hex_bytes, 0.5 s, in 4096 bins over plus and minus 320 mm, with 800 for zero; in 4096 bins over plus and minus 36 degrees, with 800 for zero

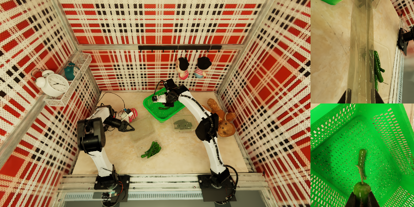R 76 719 600, -26 89 37, -1 -39 92, 16. L -151 762 409, 85 52 -8, 36 -68 -63, 27. Camera 880, 0 77 64, 100 -1 0

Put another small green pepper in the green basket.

73E7DFA8F77E7D683BD9F800800800800800800B94
